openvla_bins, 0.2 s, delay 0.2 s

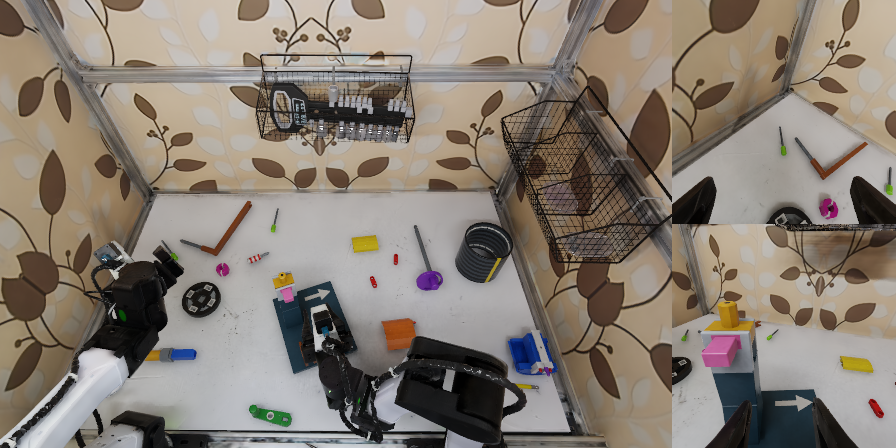R -40 189 811, -28 -72 64, 96 -24 15, 42. L -415 87 810, -47 -45 76, 80 -59 15, 92. Camera 901, -2 -63 -78

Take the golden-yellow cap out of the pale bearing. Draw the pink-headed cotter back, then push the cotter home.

118 129 125 129 125 125 116 128 128 128 128 128 128 255
